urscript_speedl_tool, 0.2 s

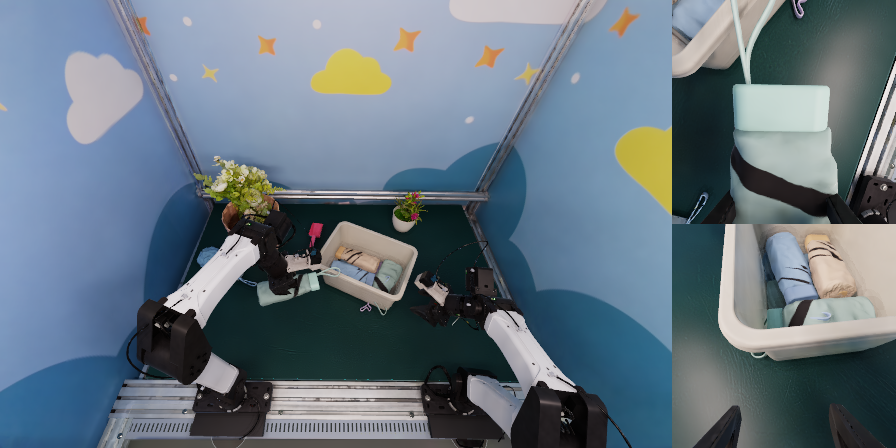R 255 758 368, -64 65 41, 55 1 83, 60. L -112 697 385, 32 95 0, 28 -10 -96, 50. Camera 882, 1 75 66, 100 -1 0

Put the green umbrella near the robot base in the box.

speedl(in_tool([0.001, 0.001, -0.001, 0.00, 0.00, 0.00]), a=5) # right
rq_move(90) # right
speedl(in_tool([0.142, -0.041, -0.019, 0.10, 0.09, -0.39]), a=5) # left
rq_move(231) # left
